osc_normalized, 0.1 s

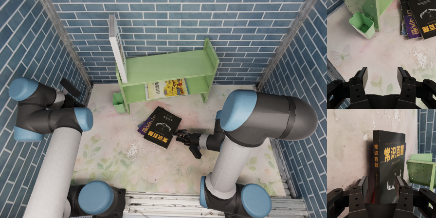R 331 -20 56, 37 79 -50, 22 45 87, 43. L 338 400 306, 33 -26 -91, -67 -74 -3, 47. Camera -113 29 1000, 55 3 -83, 2 -100 -2

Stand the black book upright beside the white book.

[0.013, 0.030, -0.010, 0.000, 0.000, 0.000, -0.01, 0.000, 0.000, 0.000, 0.000, 0.000, 0.000, -0.11]
